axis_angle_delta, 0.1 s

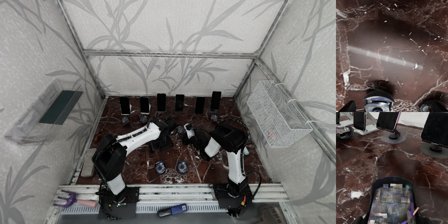R 368 -72 22, 80 52 -31, 55 -84 0, 63. L 216 83 90, 1 -2 -100, 28 -96 2, 84. Camera -122 76 854, 63 -5 -78, -4 -100 3

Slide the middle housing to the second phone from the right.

right position: 1.8 -3.2 0.1; rotation: 0.02 0.00 -1.00 4.8; gripper: 5.8
left position: -3.4 -0.2 -0.5; rotation: -0.16 -0.36 -0.92 4.3; gripper: 8.4
